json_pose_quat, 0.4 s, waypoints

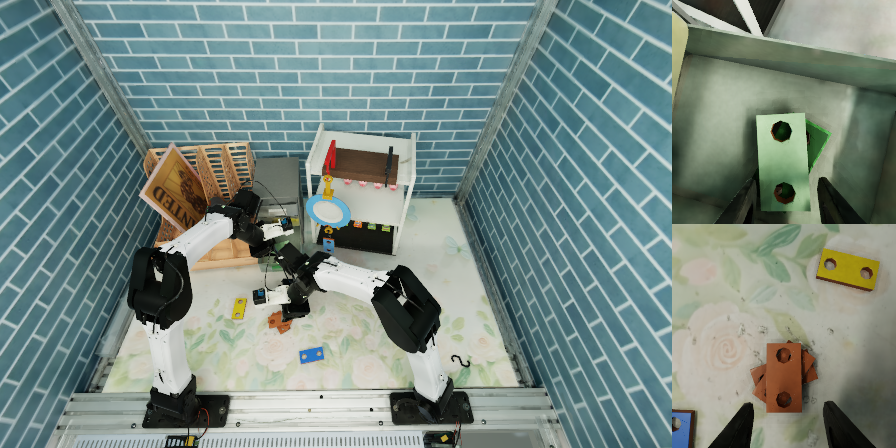R 235 80 70, -12 49 -87, 97 24 1, 51. L 437 127 93, 22 -40 -89, -95 -30 -10, 44. Camera -128 -60 894, 64 -1 -77, -1 -100 1
{"right": {"position": [0.235, 0.080, 0.070], "rotation": [0.203, -0.594, -0.762, -0.162], "gripper": 0.051}, "left": {"position": [0.437, 0.127, 0.093], "rotation": [0.098, 0.778, -0.583, 0.212], "gripper": 0.044}}

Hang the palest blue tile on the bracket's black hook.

{"right": {"position": [0.234, 0.094, 0.046], "rotation": [0.204, -0.599, -0.756, -0.166]}}
